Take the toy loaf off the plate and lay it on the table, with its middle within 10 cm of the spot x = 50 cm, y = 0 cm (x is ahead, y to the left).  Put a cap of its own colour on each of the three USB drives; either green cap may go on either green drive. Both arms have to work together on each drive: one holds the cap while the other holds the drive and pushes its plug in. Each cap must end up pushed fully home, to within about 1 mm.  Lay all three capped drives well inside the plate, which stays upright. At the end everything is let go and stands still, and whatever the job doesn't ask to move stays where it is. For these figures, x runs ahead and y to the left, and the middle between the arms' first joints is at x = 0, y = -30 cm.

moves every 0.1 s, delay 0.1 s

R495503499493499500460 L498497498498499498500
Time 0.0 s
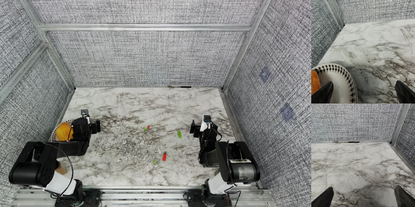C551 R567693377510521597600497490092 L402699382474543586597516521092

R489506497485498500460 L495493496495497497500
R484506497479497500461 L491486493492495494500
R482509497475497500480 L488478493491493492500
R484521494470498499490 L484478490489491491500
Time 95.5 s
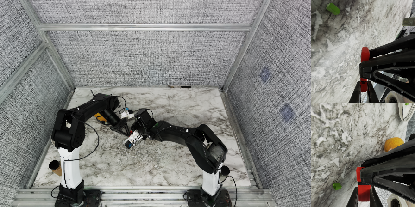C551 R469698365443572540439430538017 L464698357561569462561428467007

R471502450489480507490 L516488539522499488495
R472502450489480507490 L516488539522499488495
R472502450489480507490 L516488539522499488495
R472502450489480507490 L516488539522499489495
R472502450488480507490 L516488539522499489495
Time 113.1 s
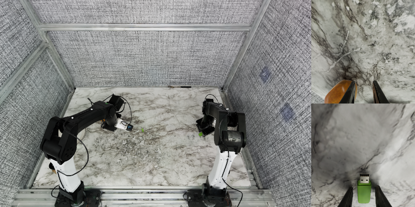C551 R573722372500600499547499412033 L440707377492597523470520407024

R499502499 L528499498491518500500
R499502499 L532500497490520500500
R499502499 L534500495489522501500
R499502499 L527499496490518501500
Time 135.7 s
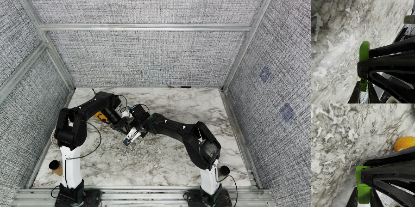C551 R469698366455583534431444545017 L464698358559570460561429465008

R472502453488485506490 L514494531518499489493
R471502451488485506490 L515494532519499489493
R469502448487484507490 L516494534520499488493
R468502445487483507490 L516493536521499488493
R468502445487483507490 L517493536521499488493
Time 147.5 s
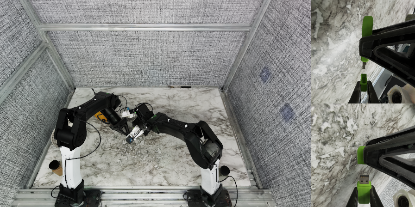C551 R472698370453581535433441545017 L464698358558571460562430466007

R496498498 L503499505
R497498499 L503498503
L502499502
L501499501
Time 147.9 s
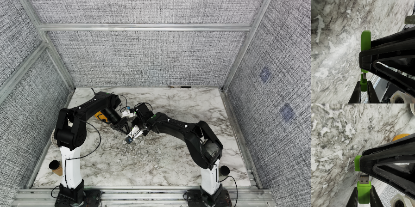C551 R471698369451580534433440544017 L464698359559571461561430464007

hold
hold
hold
hold
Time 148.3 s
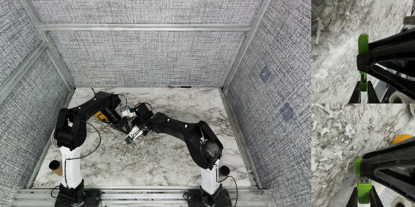C551 R471698369451580534433440544017 L465697359560570461560429463007

hold
R500501499
R500500498
R499500497
R499500497
R499500497
R500500497
R500500497
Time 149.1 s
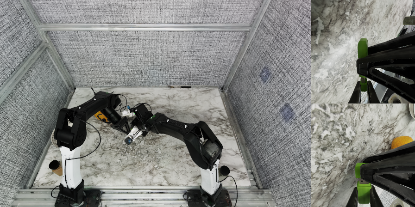C551 R470698368450580533432440543017 L464697359560570461560429464007

R500500497
R501500498
R501500498
R501500498
R501500498
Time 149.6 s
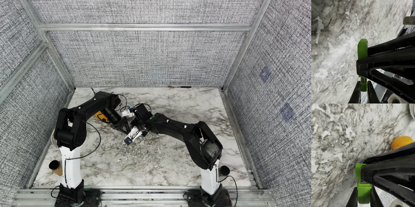C551 R470698368451580534432440543017 L464697359560570461560429464007

R501500498
R501500498
R501500498
hold
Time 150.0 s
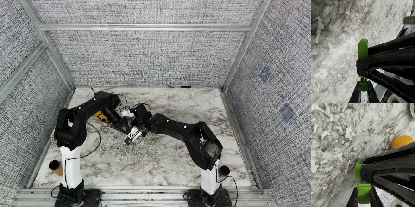C551 R470698368451580534433440544017 L464697359560570461560429464007

hold
hold
hold
L500502501
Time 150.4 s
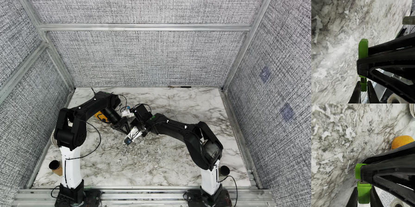C551 R470698368451580534433440544017 L465697359560570461560428464007

R502500503
R504500505
R504500507
R504499505499500500490
R503500502
R501500501
R500500499498498500490
R499500499
R500500499
R498500497
R498499496
R498499497
R498499497
R498499497
R498499497
R498499497
R498499497
R498499498
R498499498
R498499498
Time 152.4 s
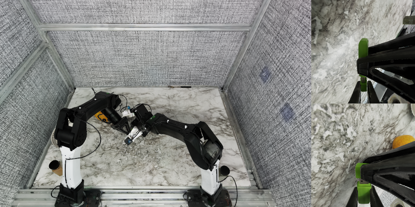C551 R470698368452581534433441545017 L465697359560570461560429464007

R498499499
R497499500 L502498501
R497499500 L502497501
R497499500 L502497500
R498499500 L502497500
R498500500 L502498500
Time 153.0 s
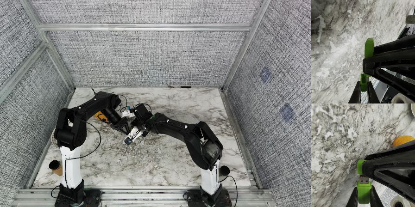C551 R470697367452581533432442545017 L464698359558572461561430463007

L503497499
L503497498
R499500502 L503497498
L503497498
L503497498
L503498498
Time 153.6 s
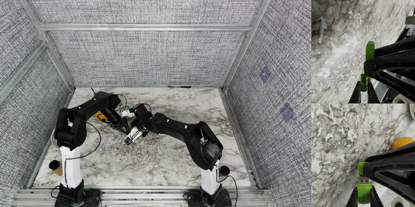C551 R470697367451581532432442545017 L464698360559571462561430463007

L502498499
L502498499
L502498499
L501499499
R502499502 L501499500
R505499502
R506499503
R507499504
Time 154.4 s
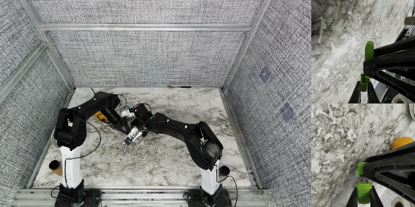C551 R470697367451581532433441545017 L464698360559571462561429464007

R508499506
R510500508
R509499508
R510500509
